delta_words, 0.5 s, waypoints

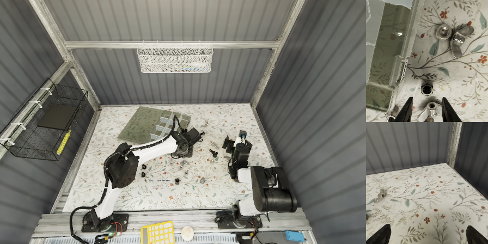R 293 763 501, 22 26 94, 97 4 -23, 94. L -2 818 449, 4 94 34, 100 0 -10, 37. Camera 874, 0 77 63, 100 1 0

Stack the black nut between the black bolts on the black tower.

R right 0 tipaway 0 L right 1 down 35 ccw 1 open 1
